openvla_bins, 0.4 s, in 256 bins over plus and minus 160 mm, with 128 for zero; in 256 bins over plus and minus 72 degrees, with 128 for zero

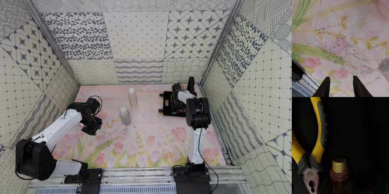R 256 79 1038, 22 40 89, 96 7 -27, 19. L -301 210 800, 3 63 78, 42 -71 56, 36. Camera 879, -1 -63 -77

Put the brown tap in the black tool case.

128 128 128 128 128 128 47 128 128 128 128 128 128 109
